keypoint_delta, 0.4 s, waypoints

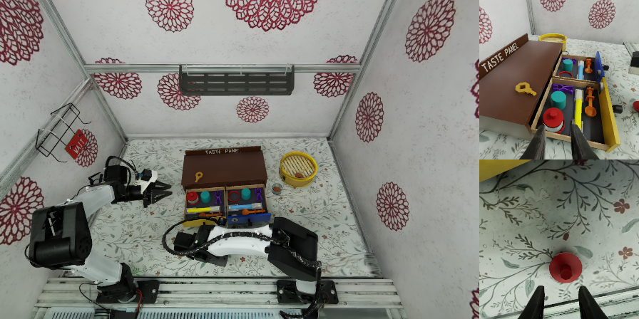R -91 834 251, 4 98 22, 96 2 -26, 32. L -284 730 458, 92 28 27, 28 0 -96, 26. Camera 894, -1 77 64, 100 1 0

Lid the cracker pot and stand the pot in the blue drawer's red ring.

R503524502508502497499500500 L500500500501500496499501504
